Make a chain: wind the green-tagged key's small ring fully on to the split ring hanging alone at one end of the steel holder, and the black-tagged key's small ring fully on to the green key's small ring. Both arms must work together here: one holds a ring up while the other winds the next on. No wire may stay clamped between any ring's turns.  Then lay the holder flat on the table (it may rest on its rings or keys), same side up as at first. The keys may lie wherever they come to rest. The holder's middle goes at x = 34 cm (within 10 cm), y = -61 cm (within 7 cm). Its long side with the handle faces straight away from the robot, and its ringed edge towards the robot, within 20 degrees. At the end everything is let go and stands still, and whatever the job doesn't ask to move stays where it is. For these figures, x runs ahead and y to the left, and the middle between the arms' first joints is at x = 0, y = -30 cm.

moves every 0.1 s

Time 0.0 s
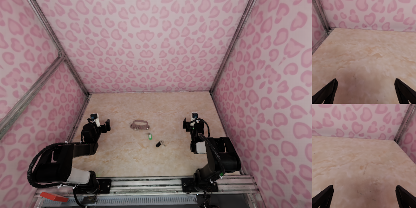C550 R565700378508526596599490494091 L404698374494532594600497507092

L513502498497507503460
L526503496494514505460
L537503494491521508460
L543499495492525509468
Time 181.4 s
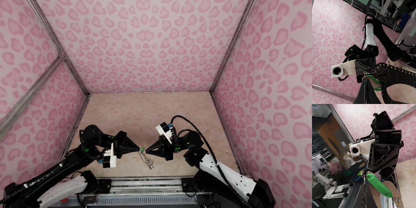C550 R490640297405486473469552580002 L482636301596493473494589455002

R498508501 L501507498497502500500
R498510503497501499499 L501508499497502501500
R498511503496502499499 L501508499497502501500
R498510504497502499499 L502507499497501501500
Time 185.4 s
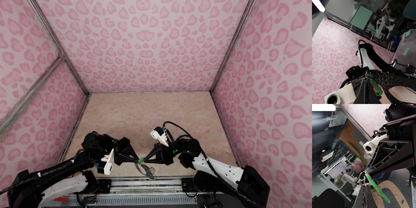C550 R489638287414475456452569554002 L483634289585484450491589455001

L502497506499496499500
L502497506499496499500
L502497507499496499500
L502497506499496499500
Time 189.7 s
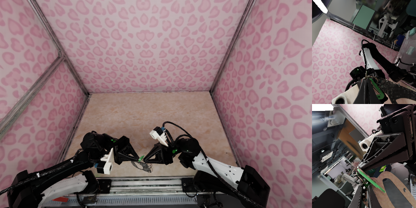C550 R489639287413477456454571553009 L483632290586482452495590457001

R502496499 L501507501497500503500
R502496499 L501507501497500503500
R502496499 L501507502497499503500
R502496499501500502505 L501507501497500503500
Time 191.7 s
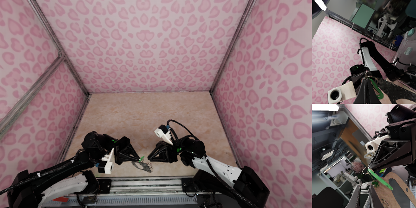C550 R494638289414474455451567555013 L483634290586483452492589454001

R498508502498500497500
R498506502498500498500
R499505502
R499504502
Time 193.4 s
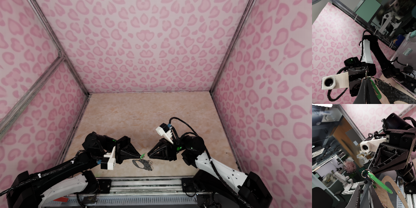C550 R493639293410481461458561567013 L483637294590482461490579440001

R496506515518511498500 L497502515476492509500
R496506515519511498500 L498503516475493509500
R496505517519512498500 L498504517475493509500
R495506518519513498500 L499506516474493510500
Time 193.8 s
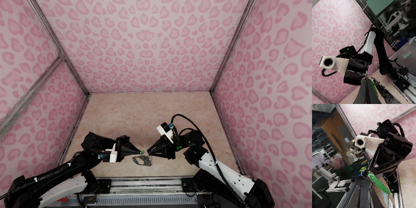C550 R492640297407488466465550579013 L483638298594482472490565425001

R495505519519513498500 L498506515475493510500
R496505519520513499500 L497505514475493509500
R496504519520514499500 L498504515475493509500
R497504518520514499500 L498503515476493508500
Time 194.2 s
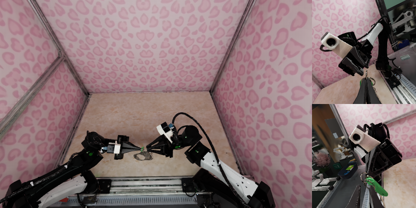C550 R491643303403495477477534591013 L483643304598488485491540409001

R497501517521513499500 L498501514476493508500
R498498512516509500500 L497494509484495505500
R498498510515509500500 L497490507486496503500
R499498510514508501500 L497488506488496502500
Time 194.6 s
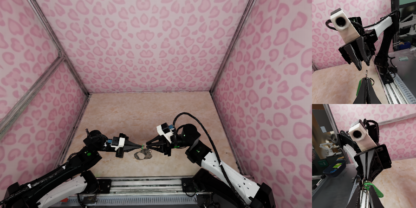C550 R490645307401500487487521597013 L482647308600495494495520402001

R499496509515508501500 L497488506488497502500
R498494507515507501500 L497486506489497502500
R498494507515507501500 L497485505489497501500
R498493506515506501500 L497486505489497501500
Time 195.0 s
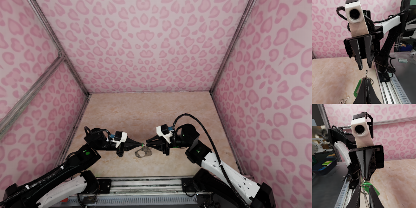C550 R489647311400502495495511599013 L482648311600501501501505400001

R499491505513505502500 L497486502492498500500
R499490502509503502500 L498484500496500499500
R499489499507501502500 L498482497500501497500
R500489497505500502500 L498480496503502496500
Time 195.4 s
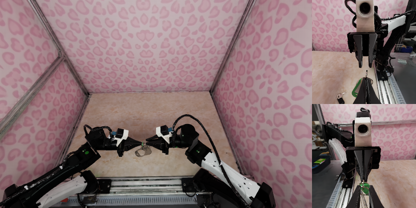C550 R489647313400503499499504600013 L482650312600505504504497400001

R500488497504499503500 L498480495504502496500
R500488496504499503500 L498479495504503495500
R500489496503499503500 L498481495504503495500
R500491497503499502500 L499486495503502496500
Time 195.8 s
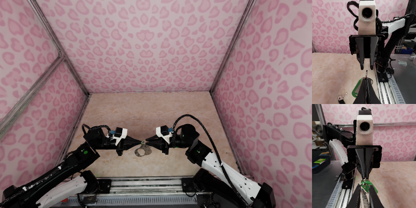C550 R489646312400502499499502600013 L482646312600503504504498400001

R500494499 L500491495503502497500
R500497500 L500494496502502498500
L500496498
L500498499
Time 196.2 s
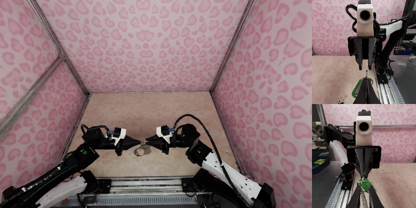C550 R489644312400501499499501600013 L481644312600501502502500400001

hold
hold
hold
hold
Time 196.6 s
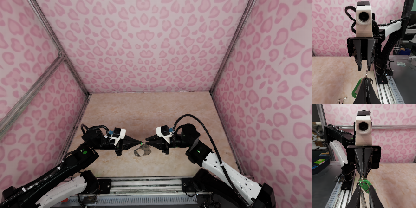C550 R489644312400501499499501600013 L481644311600500502502500400001

hold
hold
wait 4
R499501499499504500500
R498502497497507500500
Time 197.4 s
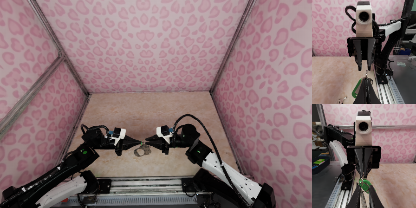C550 R489644312400501499499500600013 L481644311600500502502500400001

R495503496497508500500
R494506500495510499500
R493512505494510497500
R495514508494509497500
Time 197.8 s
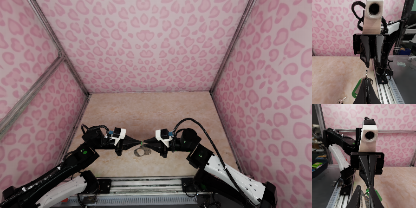C550 R487641308400497503503498600013 L481644311600500502502500400001

R498514508494507497500
R500513507494505497500
R500512504495503497500
R500511503495502497500
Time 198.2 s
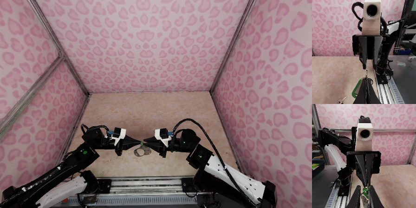C550 R487642310400498507507500600013 L481644311600500502502500400001

R500511502496502497500
R500510501496501498500
R500507500497501498500
R500504500
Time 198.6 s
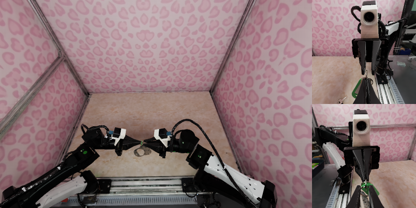C550 R487645310400501509509504600013 L481644311600500502502500400001

hold
hold
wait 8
R499498501501499501496
R499498501
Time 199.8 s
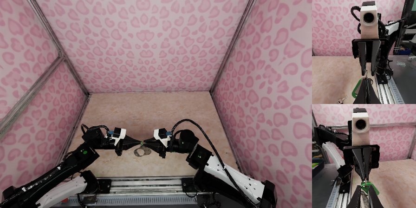C550 R487645310400502509509504599011 L481644311600501502502500400001

R499497501501499501495
R500496501
R500496501
R500495501
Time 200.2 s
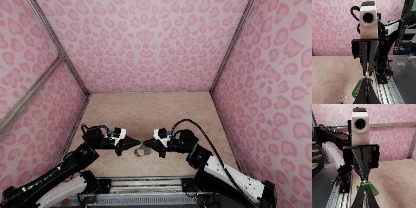C550 R487645310400502509509504599005 L481644311600501502502500400001

R500495501
R500495500
R500495499501500501495
R500495499501500501495
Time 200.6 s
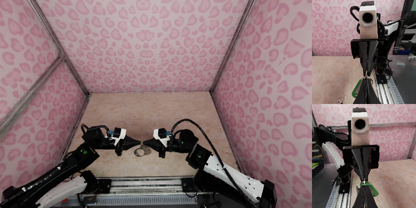C550 R487645311400502509509504599002 L481644311600501501501500400001

R501496500
R501496501
R500496500
R500497499
R500496500
R500496500
R500497501
R500497500
R500497500
R500497500
R500498501
R500498501
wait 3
L501501500500500500509
L501501500500500500510
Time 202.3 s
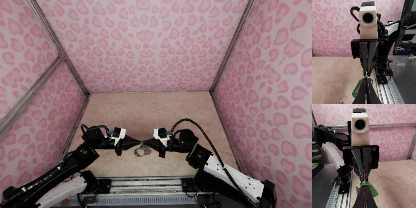C550 R487644311400501509509504600002 L481644311600500502502500400006

L500502500500500501507
R500503500
R500505500
R500505500 L500502499
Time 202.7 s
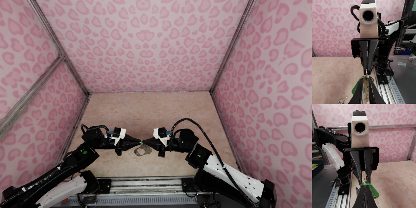C550 R486644311400501509509503600001 L481644312600500502502501400010

R500505500 L498501499
R500505500 L496501499
R512507509500506499499 L490500499
R525508518500512499499 L483499498
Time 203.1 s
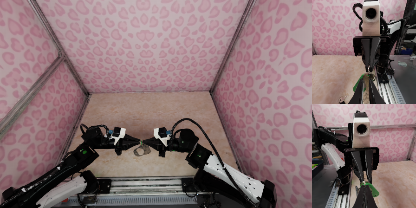C550 R487644311400501509510503599001 L481645313600501503503500400010

R529509520500514499499 L482499495
R532512522499515498499 L493510497498501505500
R531517524497516496499 L505522501495500512500
R529520524496515495499 L510527505494499514500
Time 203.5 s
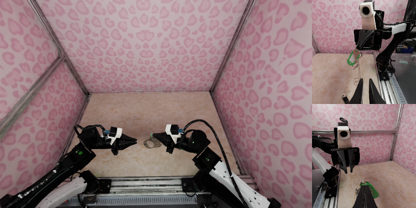C550 R499641319404496529529500596001 L477645313600505505505500400010

R529522524495515495499 L513527508494497516500
R531522524496515496499 L513530511494495517500
R529520521496514496499 L511527510495494516500
R529519521496514497499 L511526511496493516500
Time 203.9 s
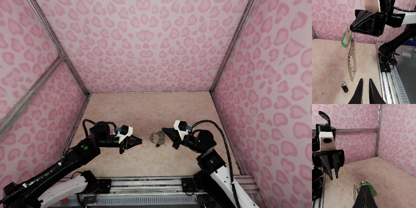C550 R510643328412497547547501588001 L482654317597522508510494401010

R530518521497514497499 L511527512496493517500
R528518520497513497499 L510525511496494516500
R530518521496514497499 L510526512496493517500
R530517521497514498499 L511527512496493517500
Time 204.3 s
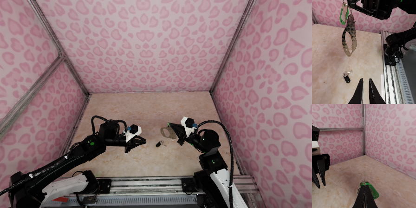C550 R520645335421498561561501579001 L486661320592538512516492402010

R528517519497513498499 L510524510496494516500
R530516521497514498499 L510525512496493516500
R531513522498514498499 L510525512496493517500
R529512521499514498499 L509522510496494515500
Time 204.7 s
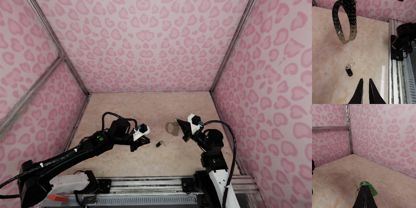C550 R531647342433499574574502567001 L491669324583554515523491403010

R530513523499514498499 L509524511495494516500
R532513524499515499499 L509526511495493517500
R531511523500515499499 L509523509495493516500
R533511525500516499499 L509525509494493516500
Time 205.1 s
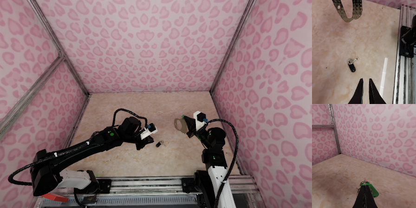C550 R540650348443500582582502557001 L495675327574566516528492404010

R535509525501517498499 L508526510494492517500
R534508524501517498499 L507524509494492516500
R536508525501518498499 L507526508493492517500
R537508525501519498499 L506527508493492518500
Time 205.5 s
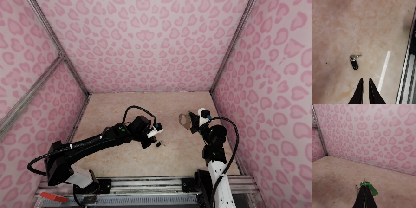C550 R549651355456501590590503544001 L499682331562577517535493407010

R536507523501518498499 L506525507493492516500
R538506524502519498499 L505528506493492517500
R540504524503520498499 L505529506493492518500
R537502522503519497499 L505526505493492517500
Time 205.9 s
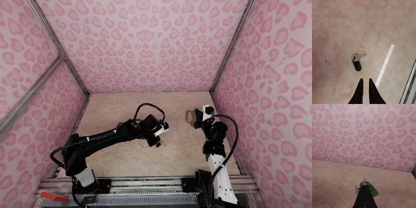C550 R561655364474503597597503526001 L504689335547587516542495409010

R526500514503514497499 L504528505493492518500
R516497506503509497499 L501528504493492519500
R509490500505505497499 L501526503493492518500
R506492499504504497499 L496521499494493515500
